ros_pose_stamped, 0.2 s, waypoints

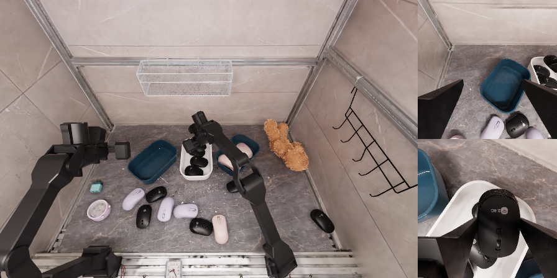R 521 -9 101, 44 26 -86, 52 -85 0, 56. L 356 305 283, 76 -1 -65, 0 -100 1, 86. Camera -48 -56 803, 65 -1 -76, -1 -100 0
right_pose: {position: {x: 0.5209, y: -0.0090, z: 0.1007}, orientation: {x: -0.928, y: -0.263, z: -0.255, w: 0.070}}
right_gripper: {position: 0.0556}
left_pose: {position: {x: 0.3560, y: 0.3052, z: 0.2829}, orientation: {x: 0.910, y: 0.000, z: 0.416, w: 0.005}}
left_gripper: {position: 0.0860}

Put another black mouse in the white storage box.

right_pose: {position: {x: 0.5220, y: -0.0092, z: 0.0598}, orientation: {x: -0.934, y: -0.264, z: -0.230, w: 0.064}}
right_gripper: {position: 0.0453}
left_pose: {position: {x: 0.3559, y: 0.3052, z: 0.2829}, orientation: {x: 0.909, y: 0.000, z: 0.416, w: 0.006}}
